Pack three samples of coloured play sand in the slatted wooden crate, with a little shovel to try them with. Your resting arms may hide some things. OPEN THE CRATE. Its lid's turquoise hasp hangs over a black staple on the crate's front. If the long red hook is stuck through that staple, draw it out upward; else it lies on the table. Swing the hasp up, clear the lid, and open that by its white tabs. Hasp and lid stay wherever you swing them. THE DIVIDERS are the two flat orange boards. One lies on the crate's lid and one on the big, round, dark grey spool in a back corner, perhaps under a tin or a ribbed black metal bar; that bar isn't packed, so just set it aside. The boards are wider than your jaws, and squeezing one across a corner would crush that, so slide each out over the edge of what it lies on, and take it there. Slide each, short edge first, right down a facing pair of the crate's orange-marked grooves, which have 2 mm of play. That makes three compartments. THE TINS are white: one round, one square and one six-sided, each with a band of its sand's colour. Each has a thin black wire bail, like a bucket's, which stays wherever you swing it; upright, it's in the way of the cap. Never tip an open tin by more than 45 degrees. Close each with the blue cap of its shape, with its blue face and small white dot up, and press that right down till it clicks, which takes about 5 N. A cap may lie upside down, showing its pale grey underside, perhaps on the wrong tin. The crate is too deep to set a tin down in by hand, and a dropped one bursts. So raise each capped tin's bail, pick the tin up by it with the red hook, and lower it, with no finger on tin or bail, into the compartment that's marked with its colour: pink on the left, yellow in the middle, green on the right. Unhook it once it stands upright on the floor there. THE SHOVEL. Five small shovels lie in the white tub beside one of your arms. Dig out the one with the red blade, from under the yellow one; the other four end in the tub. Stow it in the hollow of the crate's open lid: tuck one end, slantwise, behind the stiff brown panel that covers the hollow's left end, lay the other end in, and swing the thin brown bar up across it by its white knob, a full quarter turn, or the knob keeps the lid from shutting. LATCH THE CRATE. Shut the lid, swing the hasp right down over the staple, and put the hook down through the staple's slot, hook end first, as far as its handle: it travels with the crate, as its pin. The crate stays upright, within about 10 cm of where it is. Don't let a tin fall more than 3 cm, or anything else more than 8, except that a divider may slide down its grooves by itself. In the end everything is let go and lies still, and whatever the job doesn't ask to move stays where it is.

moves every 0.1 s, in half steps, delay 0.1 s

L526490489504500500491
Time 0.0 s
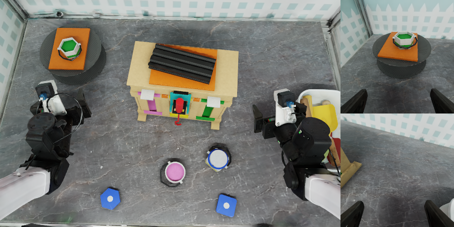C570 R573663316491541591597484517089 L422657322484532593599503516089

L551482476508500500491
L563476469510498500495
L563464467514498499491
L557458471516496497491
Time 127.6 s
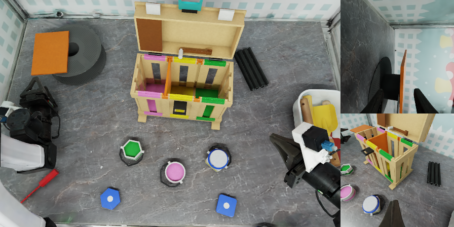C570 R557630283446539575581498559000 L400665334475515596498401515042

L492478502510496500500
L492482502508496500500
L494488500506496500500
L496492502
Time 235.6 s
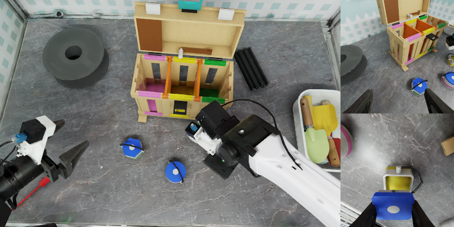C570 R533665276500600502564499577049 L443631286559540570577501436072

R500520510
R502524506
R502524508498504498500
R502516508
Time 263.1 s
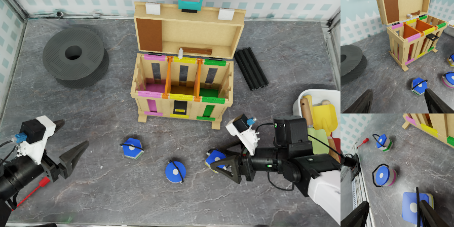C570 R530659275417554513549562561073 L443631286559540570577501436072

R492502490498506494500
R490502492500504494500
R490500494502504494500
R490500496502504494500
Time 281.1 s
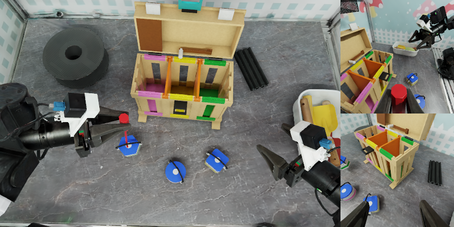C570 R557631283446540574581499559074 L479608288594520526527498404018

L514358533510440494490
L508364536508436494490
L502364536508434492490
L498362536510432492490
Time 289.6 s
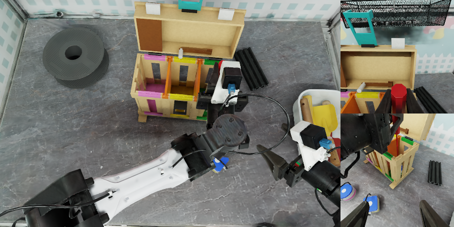C570 R557631283446540574581499559074 L528619322509499600600500491018

L498524506
L498524506
L498524506
L498524506
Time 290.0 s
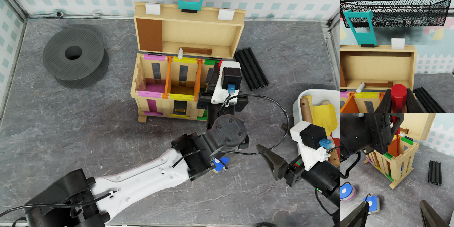C570 R557631283446540574581499559074 L528619322509498600600499491018

L498524506
L498522506
L498518504
L500512502
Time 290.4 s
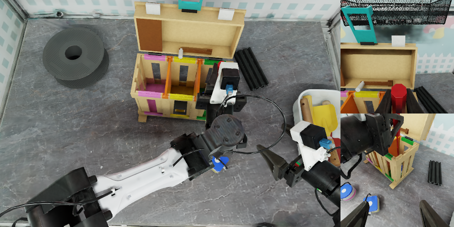C570 R557631283446540574581499559074 L527621322510499600600500490018

L500504500
hold
hold
L490500500
L478498501
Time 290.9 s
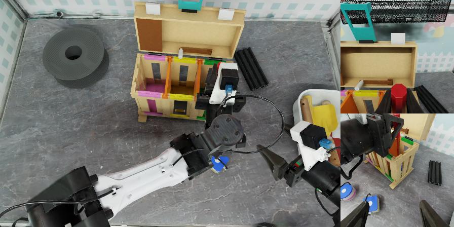C570 R557631283446540574581499559074 L527623322511500599599501490018

L468496503
L460482504
L468476501
L476476499
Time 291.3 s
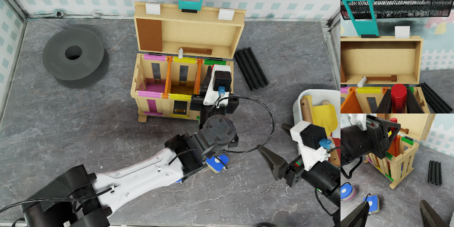C570 R557631283446540574581499559074 L523625323511500599599500489018

L484462497500498504490
L486448497498498506490
L488418495496498508490
L490390494498498506490
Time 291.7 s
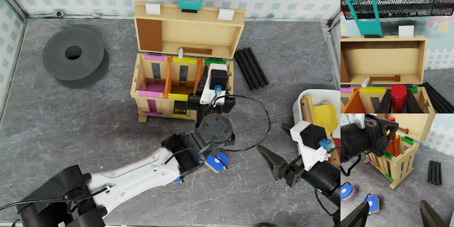C570 R557631283446540574581499559074 L523624323511503599599504489018

L494352494
L494330492502500500490
L493316488504500496490
L493314486506500492490
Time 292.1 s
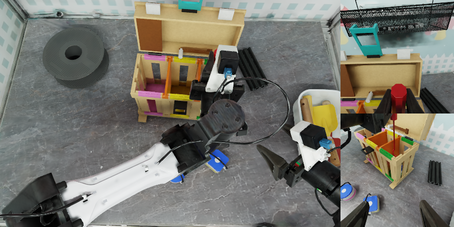C570 R557631283446540574581499559074 L524605324511502599599503489018

L491368484506500494490
L487422485
L485466487
L487476489
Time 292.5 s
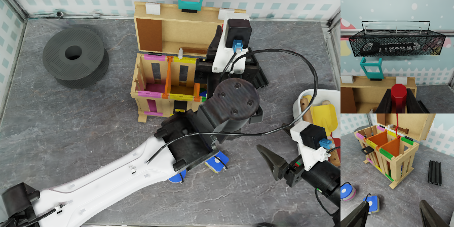C570 R557631283446540574581499559074 L524592324511499599599499489018

L487470489
L487468489
L488466491
L488464491
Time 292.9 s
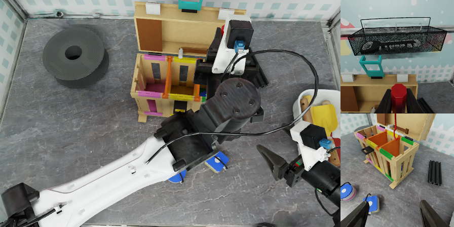C570 R557631283446540574581499559074 L524592324511501599599502489018

L492468492
L496476494
L500490496
L502502498
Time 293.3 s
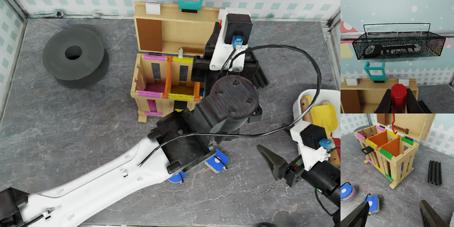C570 R557631283446540574581499559074 L523587323511499599599500489018

L502506500
L502506500
L500506502
L502506502
L502506502
L502506502
L502506502
L502506502
L502506502
L502506502
L502506502
L502506502
L502506502
L481506479494498502490
L460506458490496504490
L441506443488494507490
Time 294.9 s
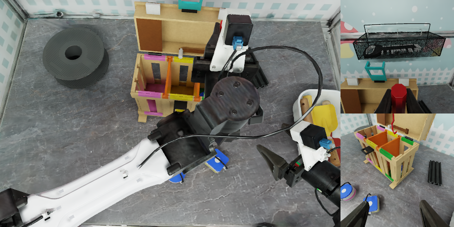C570 R557631283446540574581499559074 L522589321510501599599502490018

L429490431488494501490
L423482429490492498490
L429490437490492498490
L435514437488492501490
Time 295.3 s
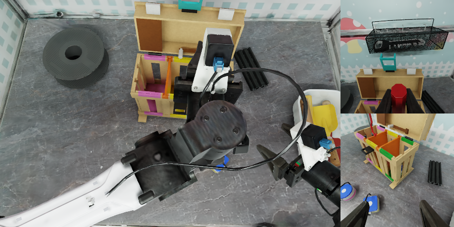C570 R557631283446540574581499559074 L512586310509505600600501491018

L439536439484492503490
L450542448486492505490
L454550452486492503490
L454560450484492501490
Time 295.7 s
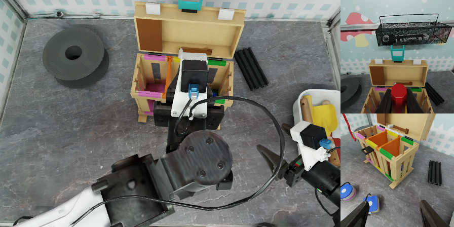C570 R557631283446540574581499559074 L505591300507512599600502493018

L458560456484492501490
L460568456484492501490
L460574458484490501490
L460578458484490501490
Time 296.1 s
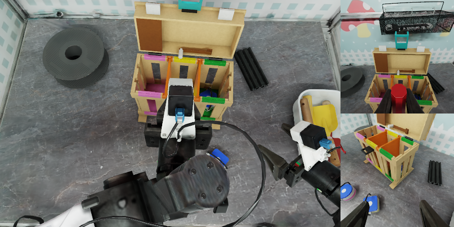C570 R557631283446540574581499559074 L502599294506518598600501494018

L460580456484490501490
L458576458486490501490
L458570460488488501490
L463550472492490500490
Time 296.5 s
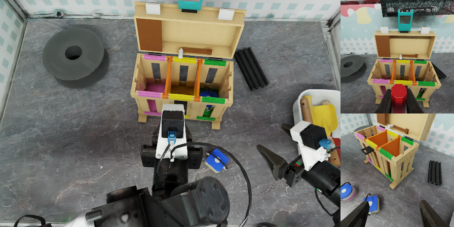C570 R557631283446540574581499559074 L499611287505527596600501495018

L465540476494490500490
L465538480494490502490
L467534479494490502490
L469530481496492504490
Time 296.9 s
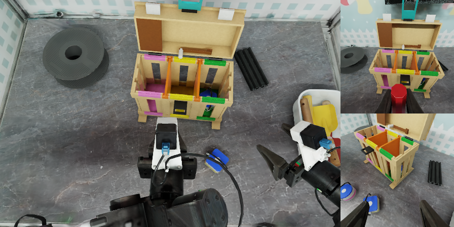C570 R557631283446540574581499559074 L497616284503531595600499497018

L471528485498492506490
L473528487498494506490
L475524489498494506490
L475524489498494506490
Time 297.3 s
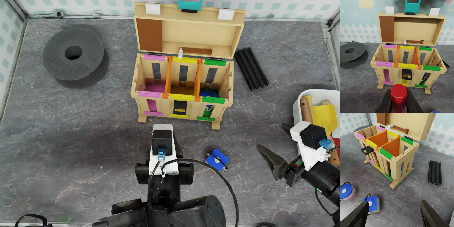C570 R557631283446540574581499559074 L496619282502533594600498498018

L477522487498494506490
L477522489498494508490
L480518493500496508490
L482514497500496510490
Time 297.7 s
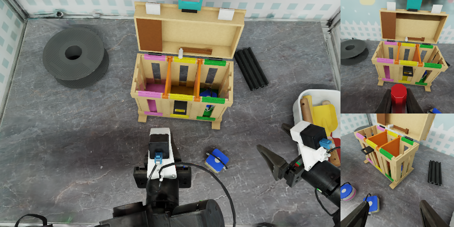C570 R557631283446540574581499559074 L495621280502534594600496499018

L482512499500496510490
L484510499502496508490
L484508499502496508490
L486508499502498508490
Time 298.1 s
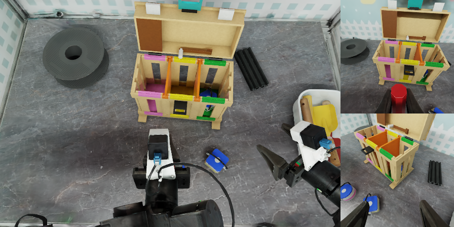C570 R557631283446540574581499559074 L494622280501534594600498500018

L490504500502498508490
L492500500
L496496500
hold
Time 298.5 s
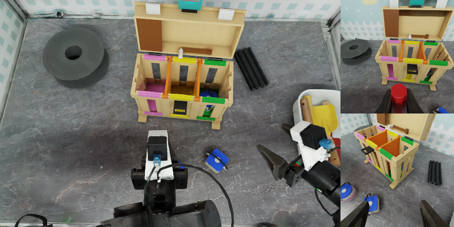C570 R557631283446540574581499559074 L493622280499534594600501500018

hold
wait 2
L516512503500500498490
L528522505
L530524505500500496490
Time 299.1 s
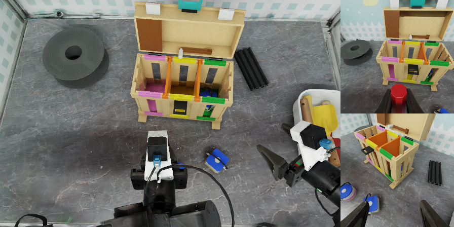C570 R557631283446540574581499559074 L494623280499533594600502501018

L536522502
L534512502500500492490
L534510502502500492490
L530504505502500492490
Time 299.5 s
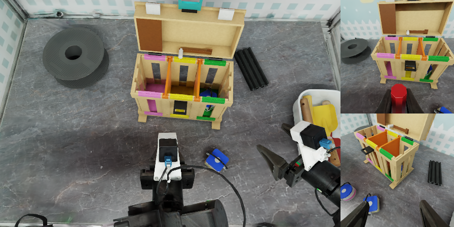C570 R557631283446540574581499559074 L497628280498534594600504500018

L528496503502500492490
L528492503502500492490
L532490503502500492490
L530492503500500494490
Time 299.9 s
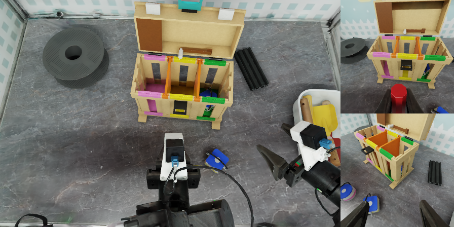C570 R557631283446540574581499559074 L500628280499534594600503500018

L526494503
L518496503
L512498501
L510498502
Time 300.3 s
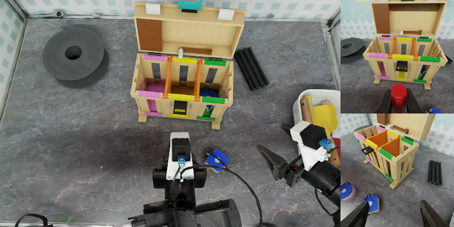C570 R557631283446540574581499559074 L502628281499534594600502500018

L510498502
L510498502
L508498502
L506500500
L504502500
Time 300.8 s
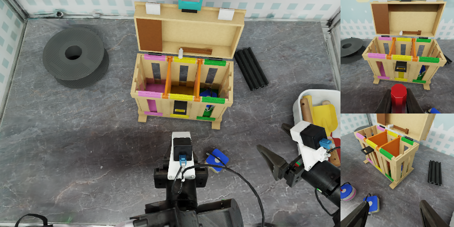C570 R557631283446540574581499559074 L503627281499533594600501500018

hold
hold
hold
hold
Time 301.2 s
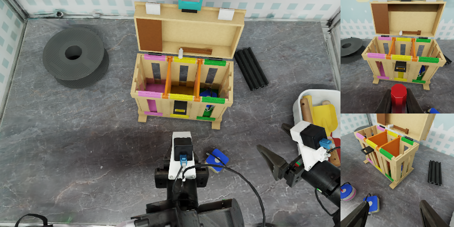C570 R557631283446540574581499559074 L503627281499533594600501501018

L496490504
L492482508500498502490
L488464509498498504490
L486450509
L490436506498502504490
L492430508
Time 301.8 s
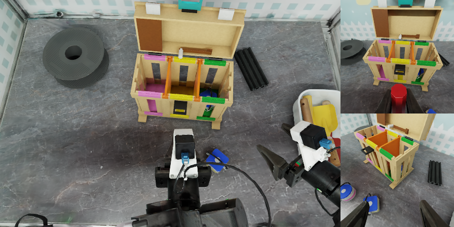C570 R557631283446540574581499559074 L504622281499534594600502500018

L491408522502506500490
L488394537506508498490
L478386547506510498490
L476370551508514494490
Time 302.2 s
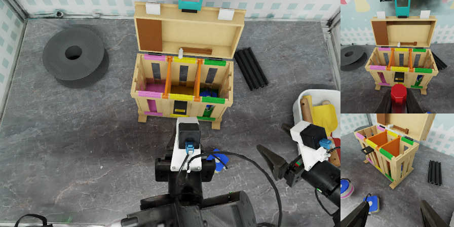C570 R557631283446540574581499559074 L504612285500534594600505498018

L478358551510516492490
L480356549510518492490
L482360547510518492490
L484364547510518492490
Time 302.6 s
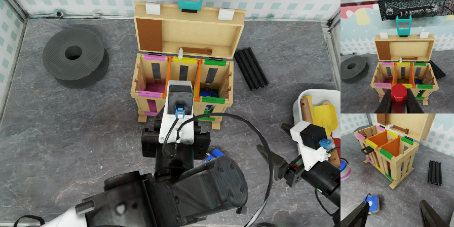C570 R557631283446540574581499559074 L501594294505532595600505493018

L484366545510520492490
L484364545512520491490
L490376548514524491490
L497394556514526493490
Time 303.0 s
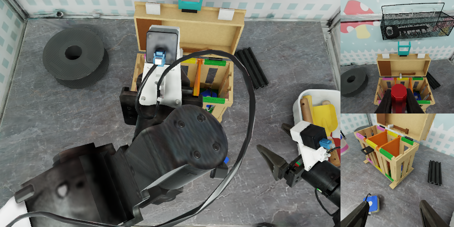C570 R557631283446540574581499559074 L497574301512527595599500487018

L501422566516528495490
L503432574518530491490
L508446550518526489490
L506450552521528487490
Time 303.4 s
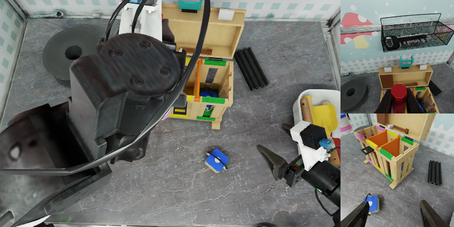C570 R557631283446540574581499559074 L493569314519527595598502480018

L501454560525528485490
L500460554523526485490
L489460559525526485490
L492450552529526483490
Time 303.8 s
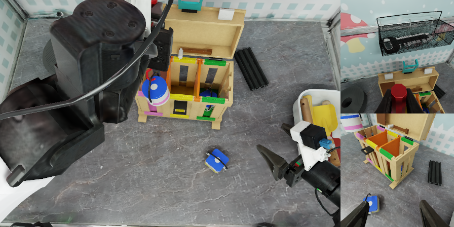C570 R557631283446540574581499559074 L491573323525526593596503473018

L492452552531526485490
L497442532529522485490
L505444516529520485490
L506450510527516485490
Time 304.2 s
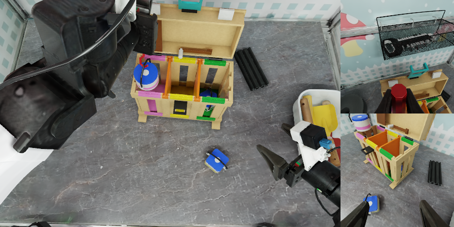C570 R557631283446540574581499559074 L488577331531524592595503468018

L502464510523512485490
L496452504523508485490
L496442500525508485490
L496440496525506485490
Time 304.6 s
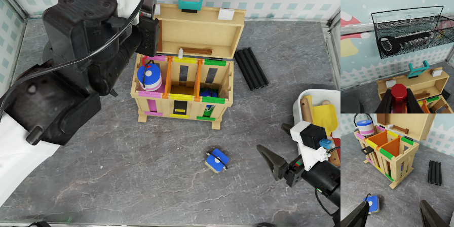C570 R557631283446540574581499559074 L489581333532525591594503466018

L496444494525506485490
L494444492523506485490
L492440490523506485490
L491434488525506485490
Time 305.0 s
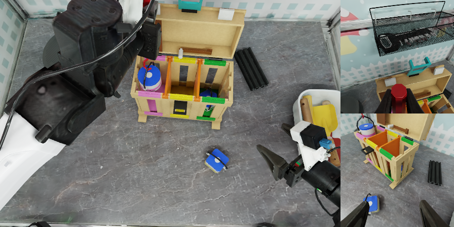C570 R557631283446540574581499559074 L489586333532527591594503466018

L489428488525506485490
L489422488525506485490
L489420488525506485490
L489420488525506485490
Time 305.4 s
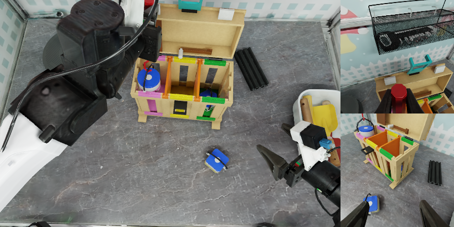C570 R557631283446540574581499559074 L489586333532526591594503466018

L489420488525506485490
L489420488525506485490
L491424488525504485490
L498436494521504487490
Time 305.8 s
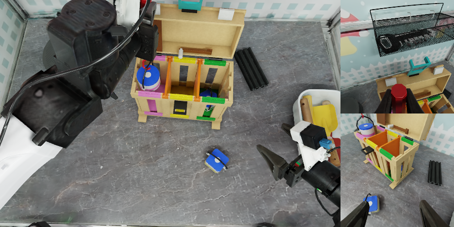C570 R557631283446540574581499559074 L487581332534521592594503465018

L504460500516502489490
L506482506508502494490
L506496506
L504504506
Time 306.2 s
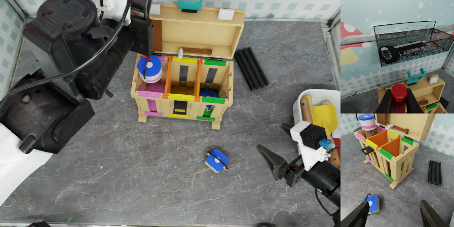C570 R557631283446540574581499559074 L488575332536513592593501464018

L502506504
L502508504
L502510504
L502510504
L502510504
L502508504
L502508504
L502508504
